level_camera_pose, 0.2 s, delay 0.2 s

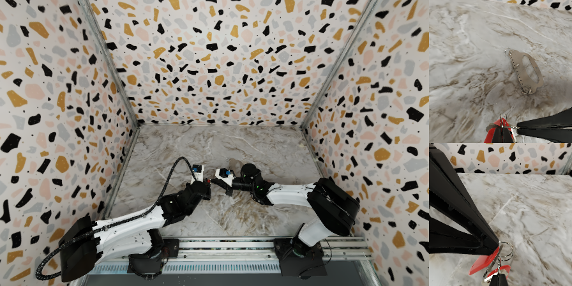R 15 726 386, -93 29 24, 21 -12 97, 2. L -21 711 379, 34 47 82, 94 -25 -25, 2. Camera 874, 2 76 64, 100 -3 0
R504682346407529524521488597002 L495678345534547582594475475002

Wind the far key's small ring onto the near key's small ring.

R504682347407528523521487597000 L495679344533547581594475476015
